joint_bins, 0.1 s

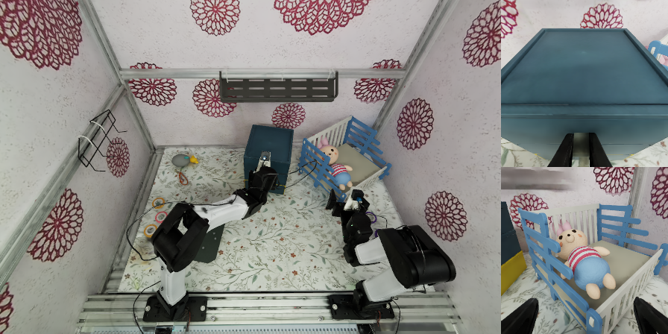R joints 6 90 9 78 15 2, 357 -311 143, 99 -15 -4, -15 -99 -1, 94. L joints -43 108 72 13 -30 -12, 449 -3 187, 93 -18 -33, -20 -98 -1, 15. Camera -116 62 882, 64 -1 -77, -1 -100 0

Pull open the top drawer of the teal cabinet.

128 128 128 128 128 128 255 127 126 125 128 127 128 25
